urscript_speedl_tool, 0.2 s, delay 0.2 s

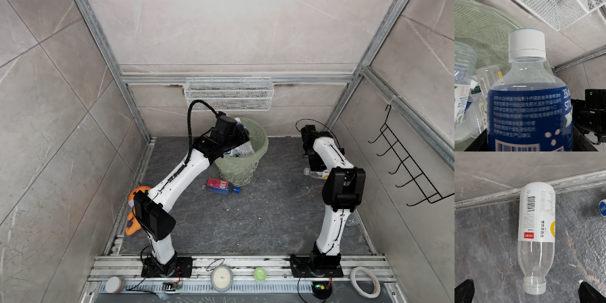R 470 755 555, 59 80 12, -9 21 -97, 91. L 56 561 546, 48 51 72, 75 -66 -3, 62. Camera 902, 0 77 64, 100 0 0

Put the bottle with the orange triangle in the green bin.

speedl(in_tool([0.006, 0.002, 0.002, 0.00, 0.00, 0.00]), a=5) # right
rq_move(1) # right
speedl(in_tool([0.002, 0.001, -0.002, 0.00, 0.02, 0.00]), a=5) # left
rq_move(152) # left
